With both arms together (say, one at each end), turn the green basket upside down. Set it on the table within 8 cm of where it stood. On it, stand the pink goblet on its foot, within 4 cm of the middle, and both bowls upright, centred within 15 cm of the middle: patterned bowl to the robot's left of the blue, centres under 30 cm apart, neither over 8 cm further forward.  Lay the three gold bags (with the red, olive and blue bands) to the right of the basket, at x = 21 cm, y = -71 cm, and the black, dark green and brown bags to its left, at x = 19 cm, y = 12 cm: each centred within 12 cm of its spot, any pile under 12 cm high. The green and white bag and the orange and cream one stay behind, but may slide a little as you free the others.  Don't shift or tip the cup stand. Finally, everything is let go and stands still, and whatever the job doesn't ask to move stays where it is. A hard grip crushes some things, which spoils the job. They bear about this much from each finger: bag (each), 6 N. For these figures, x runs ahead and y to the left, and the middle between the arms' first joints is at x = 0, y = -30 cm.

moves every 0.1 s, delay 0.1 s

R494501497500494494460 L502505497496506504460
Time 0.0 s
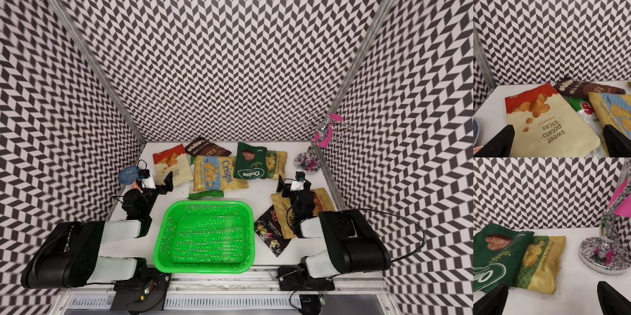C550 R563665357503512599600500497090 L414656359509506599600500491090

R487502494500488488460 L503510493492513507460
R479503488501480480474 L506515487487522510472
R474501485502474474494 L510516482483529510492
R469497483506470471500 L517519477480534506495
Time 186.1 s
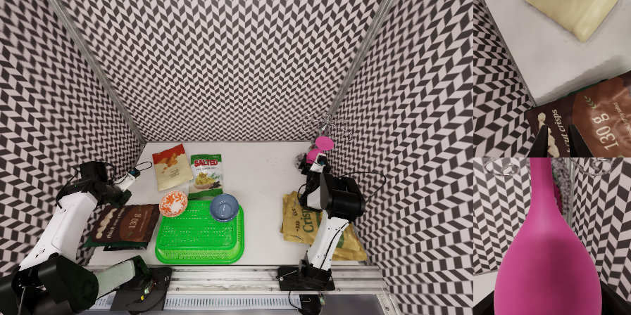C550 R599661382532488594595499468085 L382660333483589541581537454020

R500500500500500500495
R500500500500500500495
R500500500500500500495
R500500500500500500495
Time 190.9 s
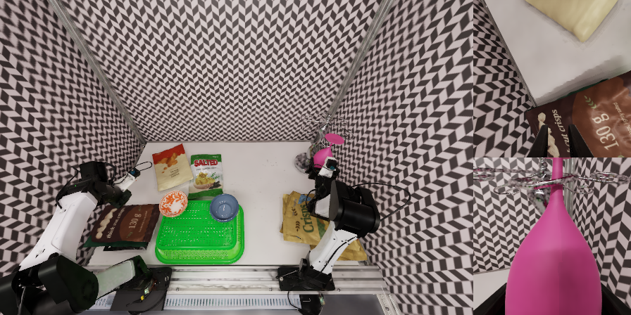C550 R601653373524485596597499476079 L382660333483589541581537454020

R499500522494495503500
R498502521493498503500
R497501519494500503500
R497501517495501502500
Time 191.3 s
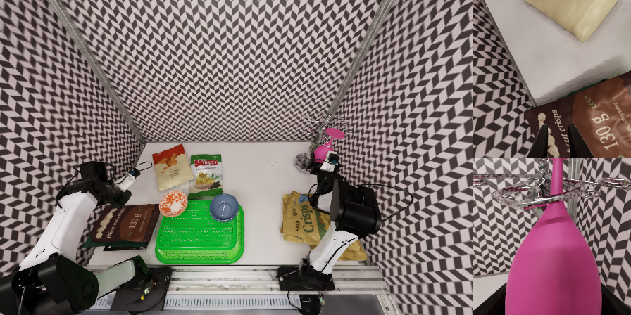C550 R602651378521487597598499479079 L382660333483589541581537454020

R498503513495502502500
R500503511496504501500
R500502510497506501500
R499499511498507500500
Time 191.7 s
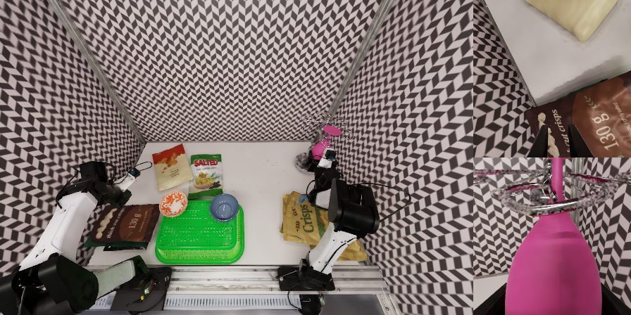C550 R600651381522489597598500478079 L382660333483589541581537454020

R499499511498507500500
R502500508498506500500
R504502506497505500500
R505503504497503500500
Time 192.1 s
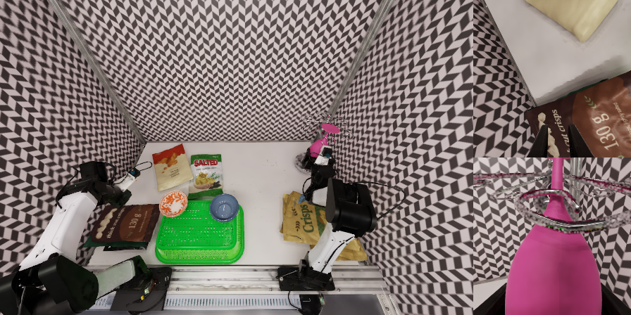C550 R598650383526489596597501474079 L382660333483589541581537454020

R503502505497502500500
R502501505
R501500505
R501500504
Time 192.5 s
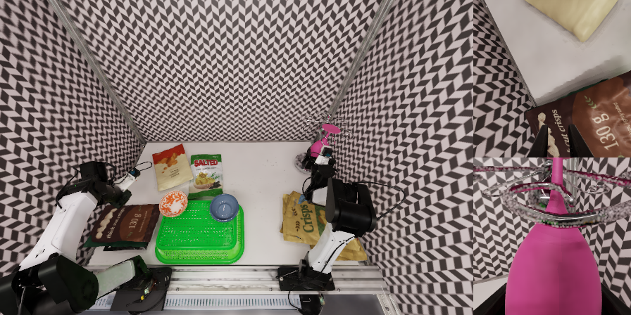C550 R600651384529491595596501471079 L382660333483589541581537454020

R500501502
hold
hold
hold
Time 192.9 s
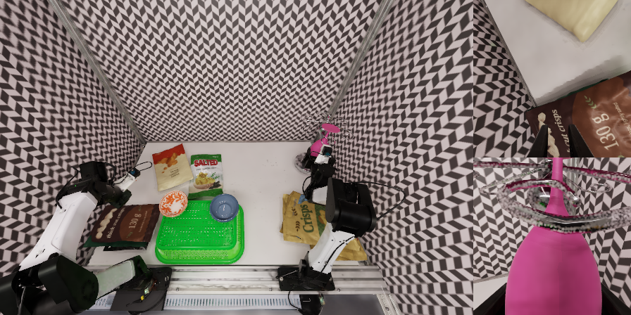C550 R600651384529492595596500471079 L382660333483589541581537454020

R496499501501504500500
R492498503501509500500
R489498504501513499500
R491499504501516499500
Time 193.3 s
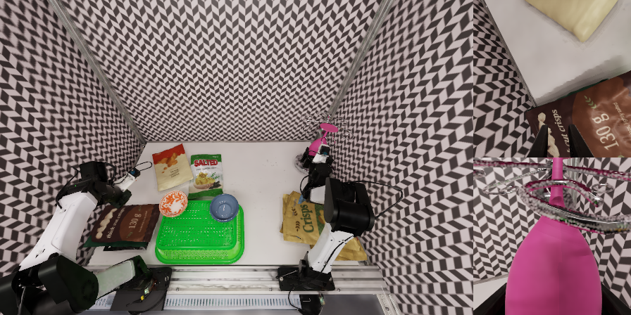C550 R597650385532492594595500468079 L382660333483589541581537454020

R495502501500518500500
R499506499499518500500
R500511497498516501500
R502514496497513501500
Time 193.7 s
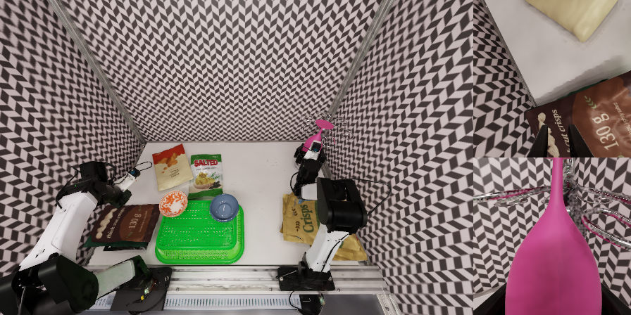C550 R592647387542488590591500458079 L382660333483589541581537454020

R502517495496510501500
R501516495496508500500
R498516495496507500500
R497516496497505500500
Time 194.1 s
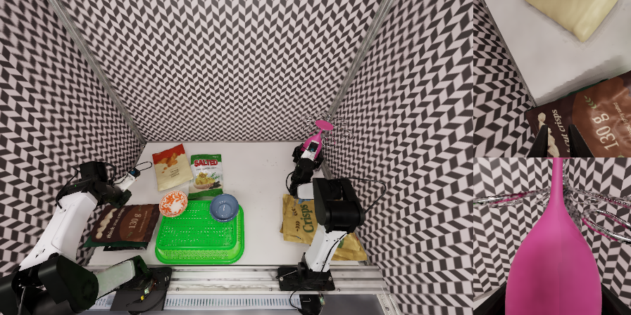C550 R590646385552488585585500448079 L382660333483589541581537454020

R499515497497504500500
R502515498497503500500
R503515499497502500500
R502515499
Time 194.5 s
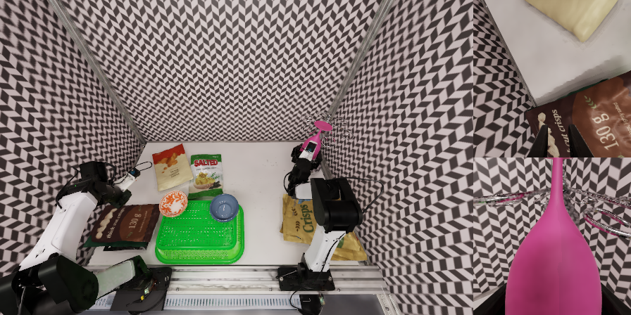C550 R589647385555489583584499445079 L382660333483589541581537454020

R501515500
R501513500
R500509499
R500504499
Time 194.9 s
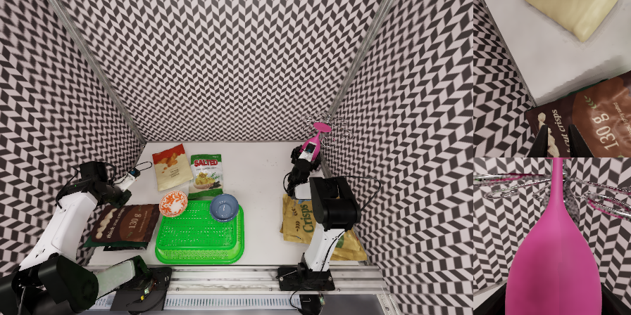C550 R590649385555491583583498445079 L382660333483589541581537454020

R500502498
R500502499
R500502499
hold
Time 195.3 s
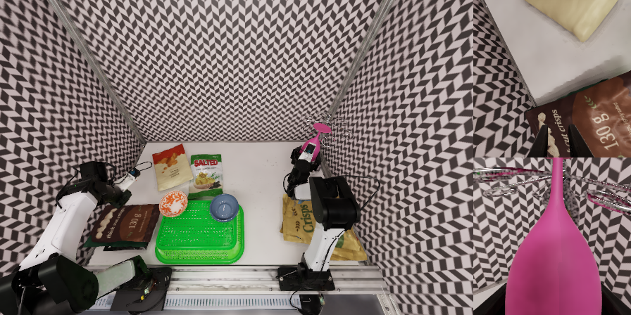C550 R590650385555491583583498445079 L382660333483589541581537454020

hold
R493500490
R486500480500499500500
R480498472
R479489469502498500500
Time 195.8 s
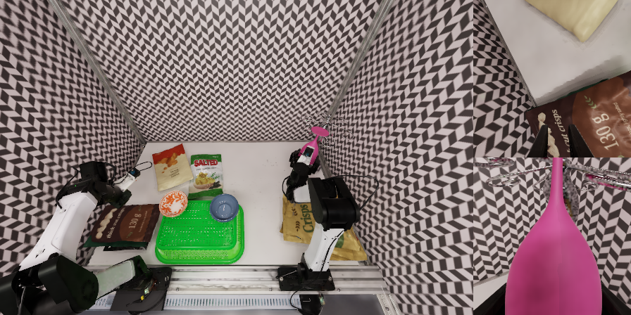C550 R587654381555493583584497445079 L382660333483589541581537454020

R481486468503498500500
R483484467504498500500
R482482468505499500500
R481482469504499500500
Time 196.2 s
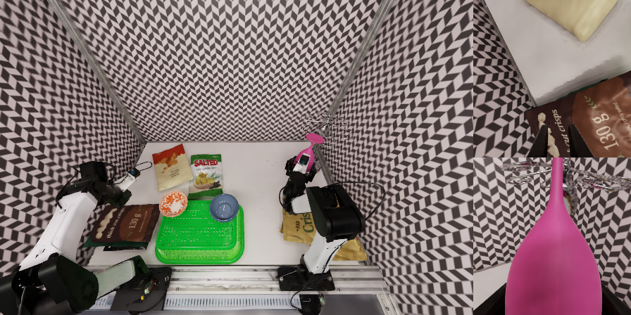C550 R580654371552495586585495448079 L382660333483589541581537454020

R468477474498500494500
R457473479491501488500
R450472484482501481500
R452478486475503475500
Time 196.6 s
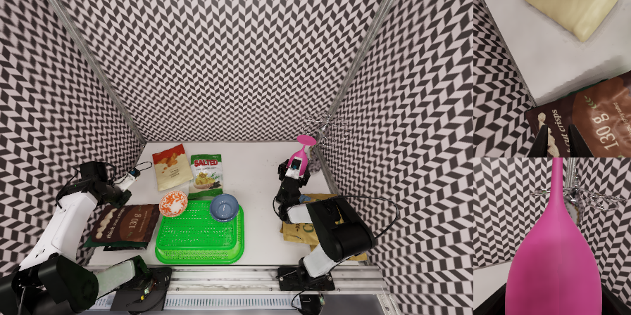C550 R566648363547493588587489452079 L382660333483589541581537454020

R458482488471504471500
R462487488470504468500
R465489486469503465500
R467488485470501464500
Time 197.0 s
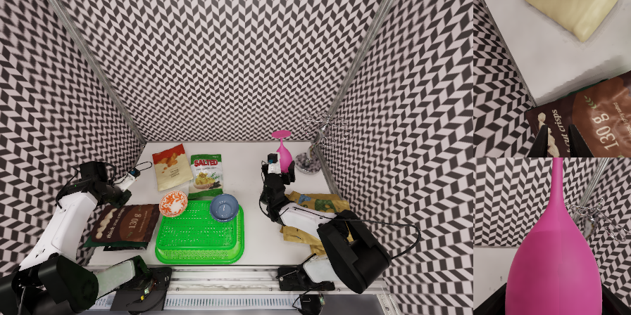C550 R549641360544501590582458461079 L382660333483589541581537454020

R468485483472499464500
R470482482474498464500
R471482482476496463500
R471481481477495463500
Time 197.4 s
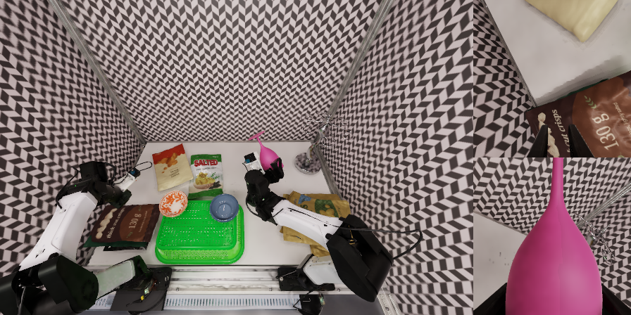C550 R535637356541510591563425480079 L382660333483589541581537454020

R471480481478494463500
R471479480480493463500
R471481480481491463500
R471485480480491461500
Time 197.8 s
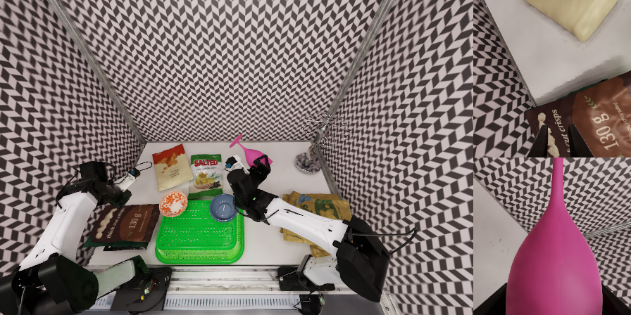C550 R524632352536515592540408499079 L382660333483589541581537454020

R470486480481490460500
R471485479482489460500
R473486477484488460500
R474485476485488460500
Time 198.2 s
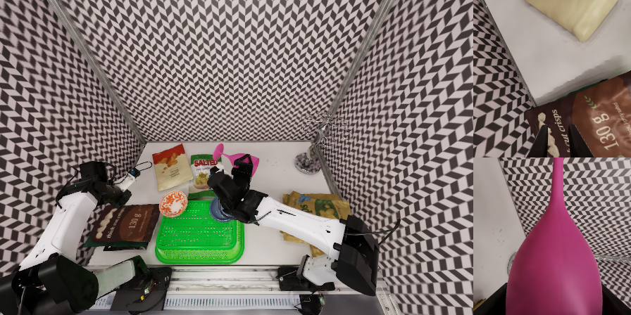C550 R509627346527521594501402521079 L382660333483589541581537454020

R474484475486487460500
R475483475487487460500
R477483473489486459500
R478484473489486459500
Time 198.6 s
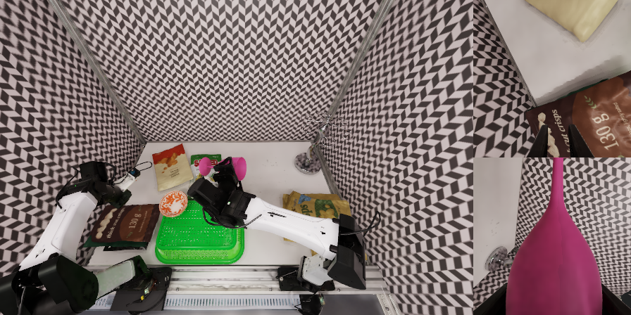C550 R496622339519525595465411530079 L382660333483589541581537454020

R478485472491486458500
R478485472492486458500
R479487470493485457500
R480487470494485456500
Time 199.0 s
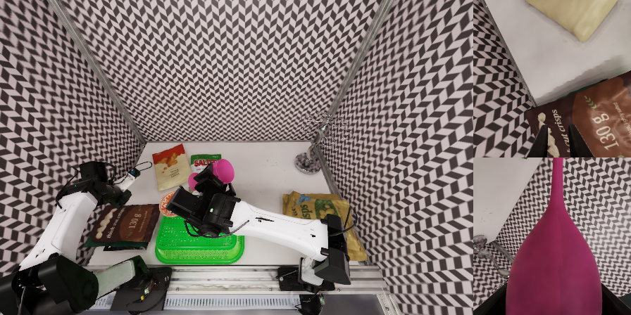C550 R484618330511529595433432528079 L382660333483589541581537454020

R480489470496486456500
R479491471497486455500
R476498471499486454500
R474503471501486454500
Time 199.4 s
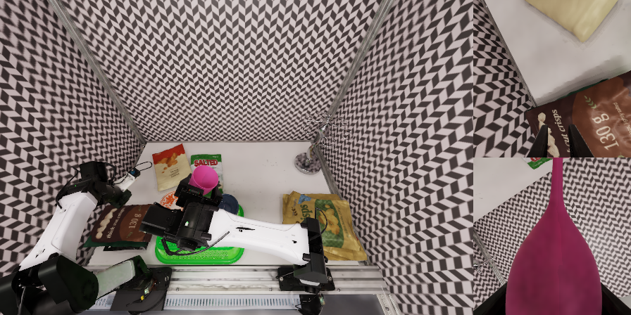C550 R473616322505531595412457519079 L382659333483589541581537454020

R476515475503488458500
R478523479504491462500
R492529489505495472500
R502529496505498482500
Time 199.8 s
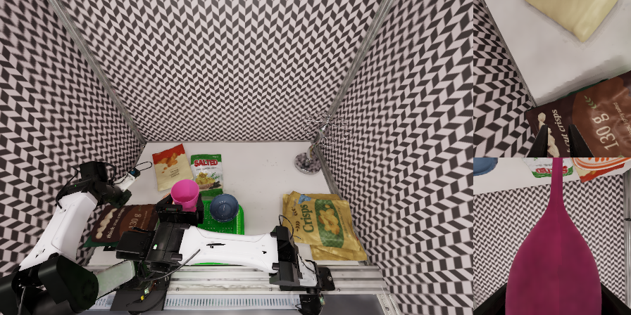C550 R458624312501532595400493503079 L382659333483589541581537454020

R511529501505500489500
R511524502504501495500
R510504502504501500500
R509487502505501502500
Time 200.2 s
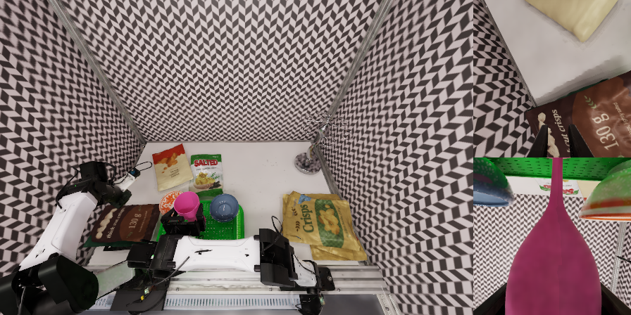C550 R458640312504531595400507502079 L382659333483589541581537454020

R509484501
R510484501
R512484501502500498500
R512484501502500497500
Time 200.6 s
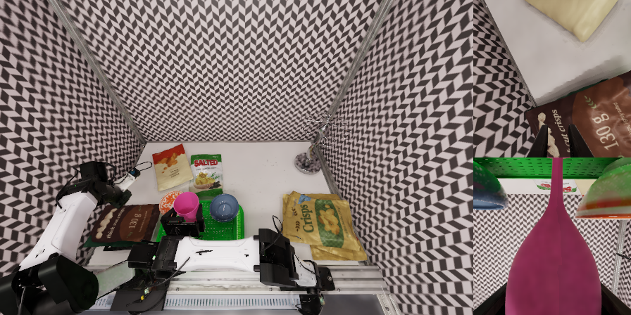C550 R457640312503530595400503502079 L382659333483589541581537454020

R511485501502501497500
R508488501502501497500
R505494501502501497500
R502496501
